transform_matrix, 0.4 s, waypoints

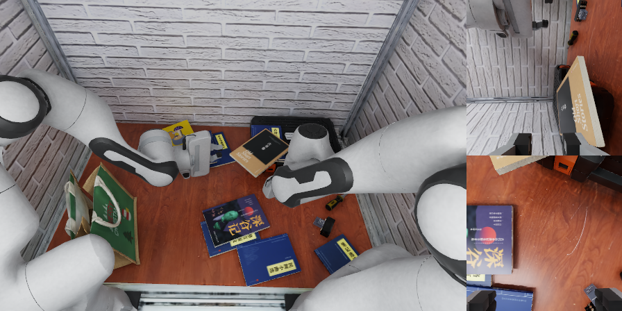R 334 -241 160, 0 0 -100, 39 -92 0, 77. L 483 -2 176, 31 -95 -8, -4 8 -100, 24. Camera -115 -40 891, 63 -1 -78, 1 -100 3
right matrix: 0.920 0.391 -0.004 0.334 0.391 -0.920 -0.002 -0.241 -0.004 0.000 -1.000 0.160; gripper: 0.077
left matrix: -0.951 -0.035 0.308 0.483 -0.310 0.075 -0.948 -0.002 0.010 -0.997 -0.083 0.176; gripper: 0.024

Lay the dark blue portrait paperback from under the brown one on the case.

right gripper: 0.078
left matrix: -0.906 0.408 0.115 0.453 -0.032 0.205 -0.978 -0.015 -0.423 -0.890 -0.173 0.156; gripper: 0.025
